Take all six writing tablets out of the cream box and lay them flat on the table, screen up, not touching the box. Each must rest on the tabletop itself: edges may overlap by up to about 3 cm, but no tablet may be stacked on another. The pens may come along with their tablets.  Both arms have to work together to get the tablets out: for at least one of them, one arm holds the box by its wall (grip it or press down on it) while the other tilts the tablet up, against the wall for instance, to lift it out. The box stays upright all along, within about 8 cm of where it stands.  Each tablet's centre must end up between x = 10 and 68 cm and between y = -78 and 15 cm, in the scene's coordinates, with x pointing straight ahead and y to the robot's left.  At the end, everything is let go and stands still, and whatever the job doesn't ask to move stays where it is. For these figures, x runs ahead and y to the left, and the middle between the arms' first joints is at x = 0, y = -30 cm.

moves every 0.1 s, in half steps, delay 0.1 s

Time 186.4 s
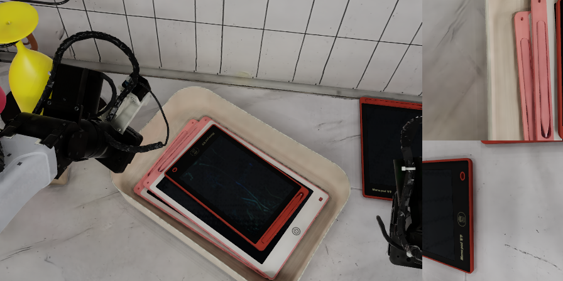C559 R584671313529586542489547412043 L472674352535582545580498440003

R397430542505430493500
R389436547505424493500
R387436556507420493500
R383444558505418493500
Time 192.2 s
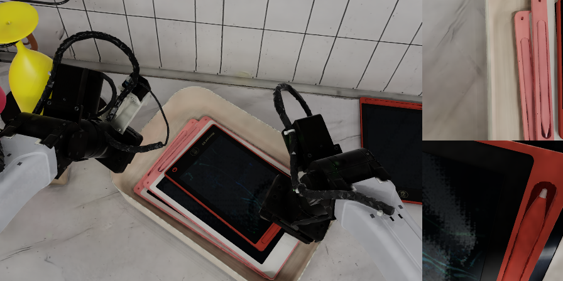C559 R533685319475596511585527455044 L472674352535582545580498440003

R467534527
R462536519495496497500
R461536513494498497500
R463538507489498495500
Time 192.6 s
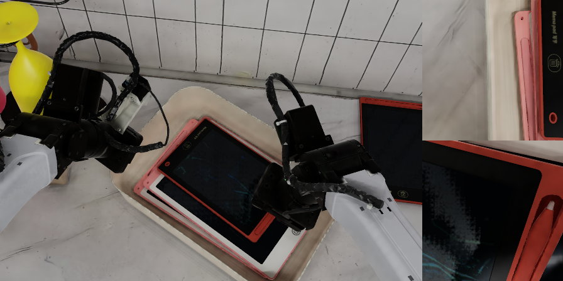C559 R529685325473595515585530457044 L472674352535582545580498440003

R464536501490498497500
R465534497490498497500
R468526488490498499500
R470516488490500501500
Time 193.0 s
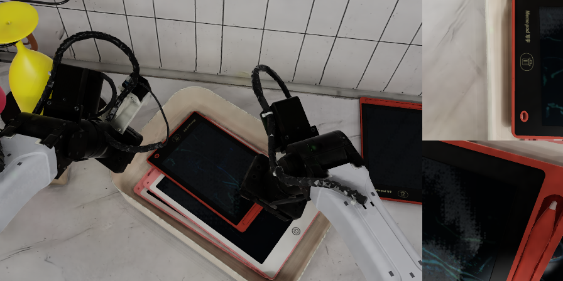C559 R525685329472595516586532459044 L472674352535582545580498440003

R468512488490498503500
R464508489491498507500
R462506489493498507500
R462506487493498507500
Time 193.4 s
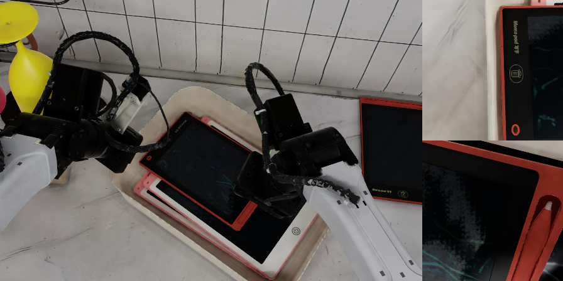C559 R522685330471594515586533460044 L472674352535582545580498440003

R461504493495498511500
R457504498498498512500
R462502499500500512500
R464502499501500510500
